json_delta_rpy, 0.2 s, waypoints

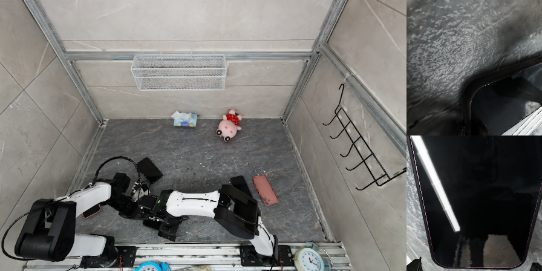R 108 57 29, -1 -2 -100, 95 -31 0, 82. L 144 197 18, -19 -52 -83, -23 -80 56, 13. Camera -117 -57 888, 64 -1 -77, -1 -100 0

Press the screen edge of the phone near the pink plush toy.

{"right": {"position": {"x": 0.1, "y": 0.2, "z": -2.7}, "grip": 0.91}, "left": {"position": {"x": 4.1, "y": 1.8, "z": 1.8}, "rotation": {"roll": 0.6, "pitch": -0.8, "yaw": 0.2}, "grip": 0.13}}
